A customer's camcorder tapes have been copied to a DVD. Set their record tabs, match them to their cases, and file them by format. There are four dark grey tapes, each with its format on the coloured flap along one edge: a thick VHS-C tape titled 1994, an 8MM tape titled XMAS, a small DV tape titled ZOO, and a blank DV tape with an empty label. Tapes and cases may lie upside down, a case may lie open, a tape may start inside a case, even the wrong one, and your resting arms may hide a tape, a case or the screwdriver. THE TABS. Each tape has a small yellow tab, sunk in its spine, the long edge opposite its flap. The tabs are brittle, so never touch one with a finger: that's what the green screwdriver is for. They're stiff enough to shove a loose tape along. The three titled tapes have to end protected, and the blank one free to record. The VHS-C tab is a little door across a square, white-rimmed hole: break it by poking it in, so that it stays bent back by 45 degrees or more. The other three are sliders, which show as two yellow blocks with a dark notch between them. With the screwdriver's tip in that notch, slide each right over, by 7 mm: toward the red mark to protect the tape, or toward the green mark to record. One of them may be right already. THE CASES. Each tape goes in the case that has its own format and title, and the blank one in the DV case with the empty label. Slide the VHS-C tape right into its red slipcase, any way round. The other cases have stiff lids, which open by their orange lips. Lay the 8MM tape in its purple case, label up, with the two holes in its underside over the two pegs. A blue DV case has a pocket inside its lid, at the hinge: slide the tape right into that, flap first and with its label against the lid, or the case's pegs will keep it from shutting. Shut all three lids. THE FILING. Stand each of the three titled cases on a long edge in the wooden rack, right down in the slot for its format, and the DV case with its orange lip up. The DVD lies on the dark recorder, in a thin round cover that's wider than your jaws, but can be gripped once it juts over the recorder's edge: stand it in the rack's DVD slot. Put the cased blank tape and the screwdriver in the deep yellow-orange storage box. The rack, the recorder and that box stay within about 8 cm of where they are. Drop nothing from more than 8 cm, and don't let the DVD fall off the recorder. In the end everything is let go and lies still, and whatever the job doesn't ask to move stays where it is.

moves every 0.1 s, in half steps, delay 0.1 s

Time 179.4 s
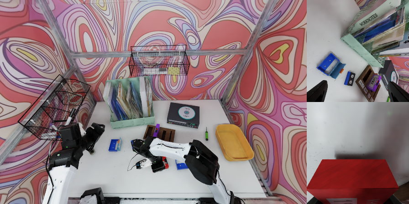C546 R505706319523597505477500597066 L425653344511562578560433544088

R496490498491500537490
R494486497487500553490
R484482501485500564490
R474484504484498568490
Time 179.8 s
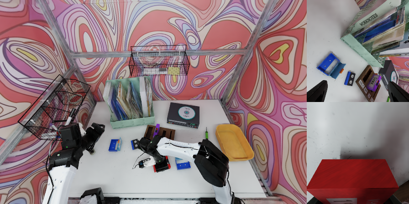C546 R507704319509600503478500597066 L425653344511562578560433544088

R470488501484496570490
R472488500482494572490
R474484500482494574490
R474478502485494578490
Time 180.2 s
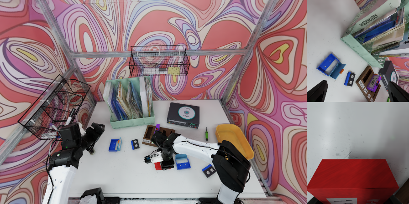C546 R510703319480598495480501598066 L425653344511561578560433544088

R474472504485492580490
R468476501489492561490
R464484499494490543490
R464492497496490526490
